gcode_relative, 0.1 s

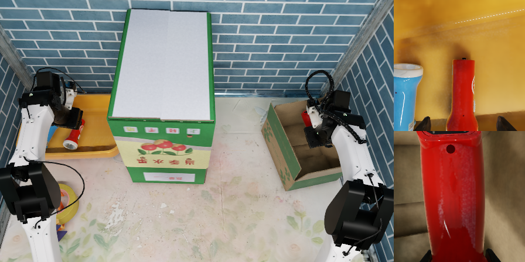R 475 -434 134, 36 -19 -91, 14 -96 26, 45. L 558 388 103, 36 5 -93, -12 -99 -10, 60. Camera -5 5 963, 52 -5 -85, -2 -100 4

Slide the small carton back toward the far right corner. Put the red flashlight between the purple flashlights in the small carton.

T1 G91 G1 X-1.1 Y-2.9 Z-16.5 A0.2 B0.4 C0.0 S26.2
T2 G91 G1 X-0.4 Y0.2 Z-1.1 A0.0 B0.2 C-0.2 S60.5
